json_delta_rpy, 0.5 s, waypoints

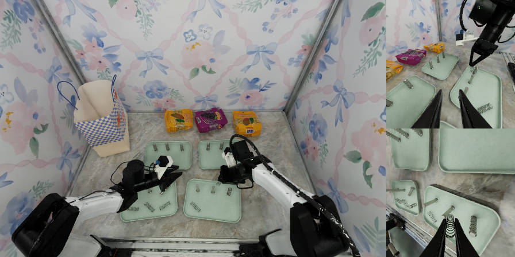R 267 -163 96, 22 44 -87, 9 -90 -43, 16. L 284 21 151, 42 -87 -25, -90 -44 2, 30. Camera -103 -56 878, 64 1 -76, -3 -100 -3

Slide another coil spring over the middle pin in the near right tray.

{"right": {"position": {"x": -5.8, "y": 13.4, "z": 0.7}, "rotation": {"roll": 0.0, "pitch": -0.2, "yaw": -0.4}, "grip": 0.00}, "left": {"position": {"x": 0.6, "y": -0.8, "z": 0.3}, "rotation": {"roll": 0.1, "pitch": -0.2, "yaw": 0.2}, "grip": 0.33}}
